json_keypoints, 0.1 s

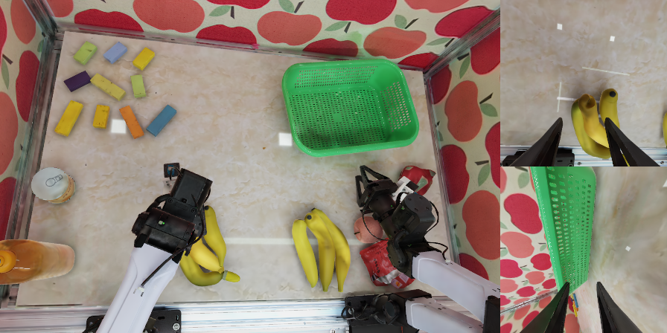R 338 -262 73, 88 15 -45, -45 -9 -89, 36. L 232 203 111, 21 -7 -98, 10 -99 9, 58. Camera 149 194 849, 26 -19 -95, -5 -98 19
{"right": {"points": [233.2, -280.2, 128.0, 350.9, -259.3, 98.3, 326.0, -264.2, 48.7]}, "left": {"points": [206.8, 211.3, 227.6, 235.8, 164.9, 114.0, 227.9, 242.1, 107.1]}}

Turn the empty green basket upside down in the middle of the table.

{"right": {"points": [249.0, -282.4, 119.3, 371.0, -265.9, 123.9, 360.5, -267.2, 69.2]}, "left": {"points": [206.8, 211.3, 227.6, 235.8, 165.0, 113.9, 228.0, 241.9, 107.1]}}
